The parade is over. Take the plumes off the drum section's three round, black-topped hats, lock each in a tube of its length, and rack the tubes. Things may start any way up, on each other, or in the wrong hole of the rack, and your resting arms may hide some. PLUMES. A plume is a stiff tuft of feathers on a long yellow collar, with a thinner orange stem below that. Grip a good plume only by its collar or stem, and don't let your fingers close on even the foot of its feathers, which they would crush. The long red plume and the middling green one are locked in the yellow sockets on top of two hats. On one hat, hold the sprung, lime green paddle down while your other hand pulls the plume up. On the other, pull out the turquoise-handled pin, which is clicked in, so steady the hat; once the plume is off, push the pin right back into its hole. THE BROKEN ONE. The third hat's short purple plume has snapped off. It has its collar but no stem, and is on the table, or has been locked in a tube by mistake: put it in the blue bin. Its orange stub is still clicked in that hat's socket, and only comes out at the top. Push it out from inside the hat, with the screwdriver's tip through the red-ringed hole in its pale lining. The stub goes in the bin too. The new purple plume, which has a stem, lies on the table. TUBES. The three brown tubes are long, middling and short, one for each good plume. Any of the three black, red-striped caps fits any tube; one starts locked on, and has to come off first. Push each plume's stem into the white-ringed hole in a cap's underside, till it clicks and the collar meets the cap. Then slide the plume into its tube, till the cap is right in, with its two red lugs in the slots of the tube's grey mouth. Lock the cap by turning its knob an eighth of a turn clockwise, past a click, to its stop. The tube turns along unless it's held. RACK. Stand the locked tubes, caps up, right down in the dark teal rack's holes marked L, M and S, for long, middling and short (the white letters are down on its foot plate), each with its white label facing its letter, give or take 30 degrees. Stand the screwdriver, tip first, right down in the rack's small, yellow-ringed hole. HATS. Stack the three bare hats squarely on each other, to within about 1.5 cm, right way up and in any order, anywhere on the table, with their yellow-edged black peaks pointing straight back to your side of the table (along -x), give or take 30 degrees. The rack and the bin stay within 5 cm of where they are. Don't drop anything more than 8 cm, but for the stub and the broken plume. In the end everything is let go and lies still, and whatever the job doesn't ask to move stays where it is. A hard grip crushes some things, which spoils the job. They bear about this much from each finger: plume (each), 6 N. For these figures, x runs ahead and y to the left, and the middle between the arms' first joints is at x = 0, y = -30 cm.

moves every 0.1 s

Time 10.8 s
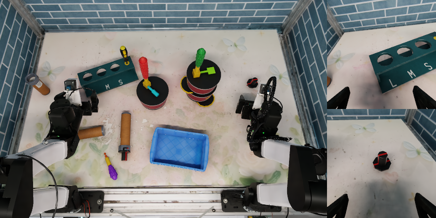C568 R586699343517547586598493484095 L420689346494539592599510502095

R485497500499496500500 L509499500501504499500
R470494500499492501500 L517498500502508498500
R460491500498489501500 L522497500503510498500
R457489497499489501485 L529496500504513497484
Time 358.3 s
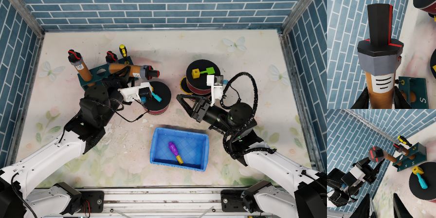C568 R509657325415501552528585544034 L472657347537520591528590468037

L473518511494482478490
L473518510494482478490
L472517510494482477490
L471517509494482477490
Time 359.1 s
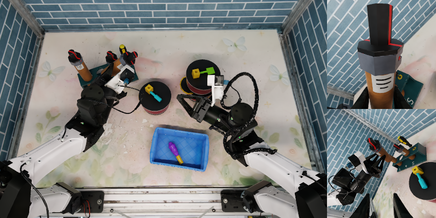C568 R510657325415501552528585544034 L459659353517516597572565477037

L469520505494482478490
L469520503494482478490
L469520502494482478490
L468520502494482478490
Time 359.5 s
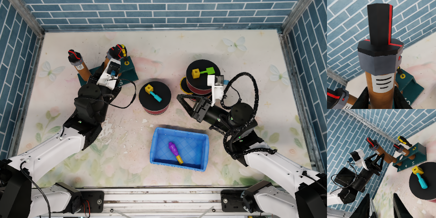C568 R510657325415501552528585544034 L452660355506516599588546487037

L468521501493483479490
L469523502492483479490
L470523503492483479490
L473522506493483480490
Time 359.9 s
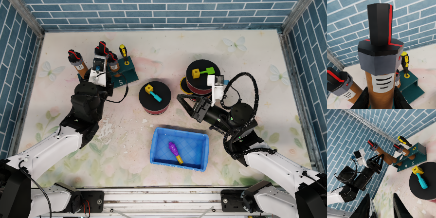C568 R510657325415501552528585544034 L444662356496520598597525499037

L476520508493484481490
L481519508494486485490
L484520507494489489490
L487521506495490492490
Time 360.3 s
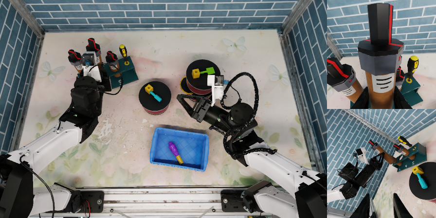C568 R510657325415501552528585544034 L440663359489523597599508509037

L488521506494491494490
L489519506495492494490
L488517506495492495490
L488517507495492495490
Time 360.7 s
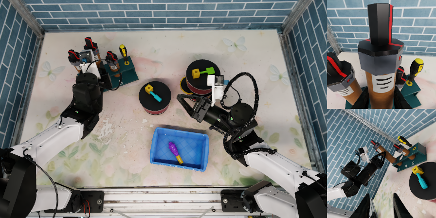C568 R510657325415501552528585544034 L439665361487525596599500514037

L489517504495493497490
L491517501495494500490
L491516499496495501490
L492515499496496502490
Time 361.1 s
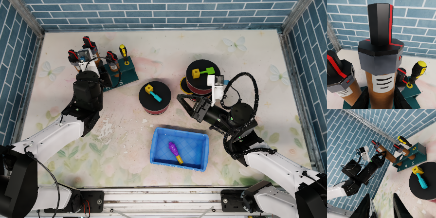C568 R510657325415501552528585544034 L439666362485527595599496516037

L492514499496496503490
L492514499496497503490
L493513499496497503490
L495509498497498502490
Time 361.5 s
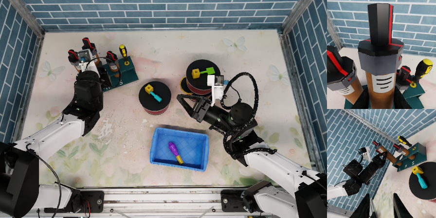C568 R510657325415502552528585544034 L437668363483528594598498519036

L497506498
L499504498
L499503499
L500503499
L500503499
L500503499
L500503499
L500503499
L500502499
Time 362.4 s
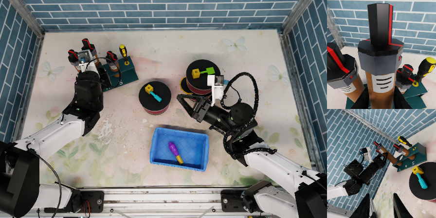C568 R510657325415501552528585544034 L437669362482529594598498520037

hold
hold
hold
L498506507500500501490
L496510515501499501490
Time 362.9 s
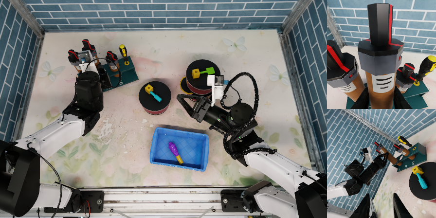C568 R510657325415501552528585544034 L436671363481531593598500520037

L496512521
L499505524504500500490
L500495524506501499490
L498493524506501498490
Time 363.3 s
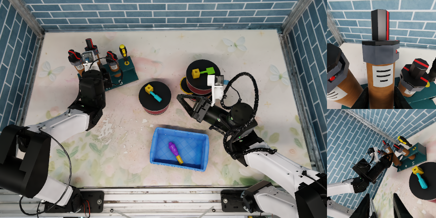C568 R510657325415501552528585544034 L435678367479532592598502521037

L499493520505501498490
L500493517505501498490
L501493516504501498490
L501492515504501498490
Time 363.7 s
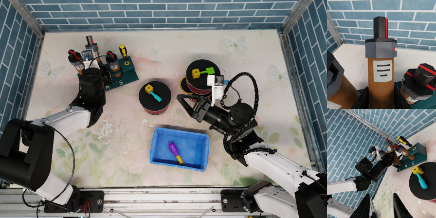C568 R510657325415501552528585544034 L434679370479531593598502522037

L501491515504501498490
L501491515504501498490
L501491515505501498490
L501491515506501498490
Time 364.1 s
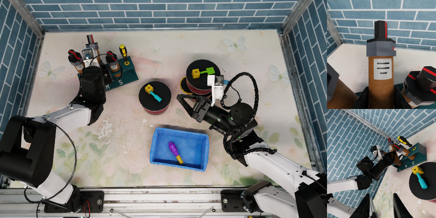C568 R510657325415501552528585544034 L434680371478532592598502522037

L502490512508502499490
L503491510510502499490
L504492507512502499490
L504495502512502500490
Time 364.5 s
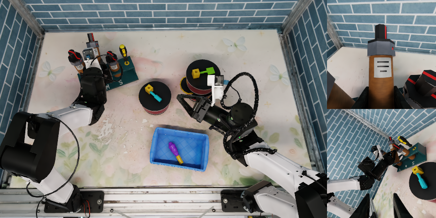C568 R510657325415501552528585544034 L434679373479526594598502521037

L503496500510502500490
L504496501507502499490
L504497502504502499490
L504497503503501500490
